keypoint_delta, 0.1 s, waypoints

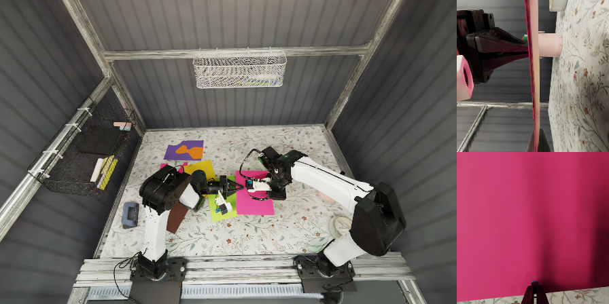R 153 707 324, -9 100 1, 8 -1 100, 4. L 31 720 368, 100 2 1, -2 100 -4, 0. Camera 821, -2 79 62, 100 3 0

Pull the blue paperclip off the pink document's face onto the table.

R518508498501501502500501493 L500498499500492503500501502
